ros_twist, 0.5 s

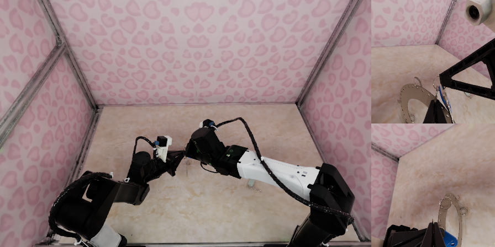R 340 48 193, 66 44 -60, 4 -82 -57, 2. L 330 74 158, 59 -80 -11, -72 -58 37, 2. Camera -123 56 879, 64 1 -77, -1 -100 -1

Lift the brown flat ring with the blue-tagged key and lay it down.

right_twist: {linear: {x: 0.000, y: 0.000, z: 0.000}, angular: {x: 0.00, y: 0.00, z: 0.00}}
right_gripper: {position: 0.000}
left_twist: {linear: {x: 0.000, y: 0.000, z: 0.000}, angular: {x: 0.00, y: 0.00, z: 0.00}}
left_gripper: {position: 0.016}
